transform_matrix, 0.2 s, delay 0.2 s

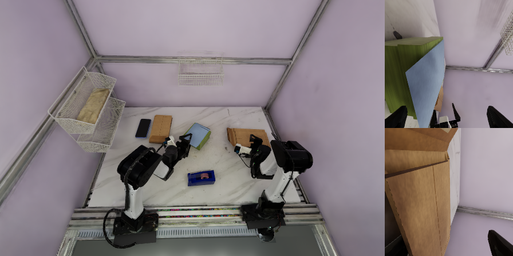R 378 -352 59, 95 -11 -30, 30 -4 95, 91. L 382 29 108, 78 -61 -14, 11 -8 99, 92. Camera -115 77 875, 61 -8 -79, -9 -100 3
right matrix: 0.120 0.300 0.946 0.378 0.993 -0.043 -0.112 -0.352 0.007 0.953 -0.303 0.059; gripper: 0.091
left matrix: 0.618 0.107 0.779 0.382 0.787 -0.083 -0.612 0.029 -0.001 0.991 -0.135 0.108; gripper: 0.092

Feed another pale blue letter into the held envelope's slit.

right matrix: 0.120 0.299 0.947 0.387 0.993 -0.043 -0.112 -0.353 0.007 0.953 -0.302 0.057; gripper: 0.092
left matrix: 0.618 0.116 0.778 0.382 0.786 -0.087 -0.612 0.030 -0.004 0.989 -0.145 0.106
